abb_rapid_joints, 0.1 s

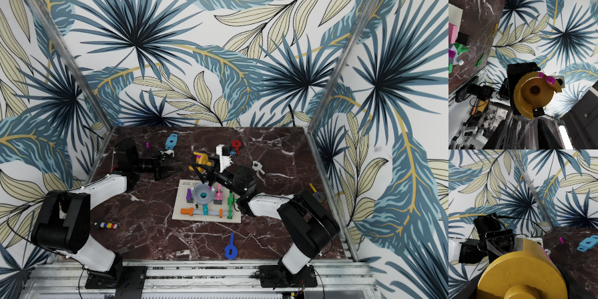R joints 36 93 39 64 -23 33, 330 15 252, 50 85 15, 78 -38 -50, 67. L joints -9 93 50 31 82 -103, 323 87 235, -1 -100 -3, 44 -3 90, 32. Camera -113 -65 890, 62 -1 -79, -1 -100 1
T_ROB_R: MoveAbsJ [35.8,93.5,38.9,64.0,-22.9,32.8], vmax, fine, tool0;
T_ROB_R: g_MoveTo 67.4;
T_ROB_L: MoveAbsJ [-8.5,92.9,49.8,31.1,81.7,-103.2], vmax, fine, tool0;
T_ROB_L: g_MoveTo 32.2;

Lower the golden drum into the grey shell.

T_ROB_R: MoveAbsJ [36.0,92.4,38.5,66.2,-23.0,33.6], vmax, fine, tool0;
T_ROB_R: g_MoveTo 55.5;
T_ROB_L: MoveAbsJ [-8.9,93.1,50.3,30.6,82.0,-102.5], vmax, fine, tool0;
T_ROB_L: g_MoveTo 32.7;
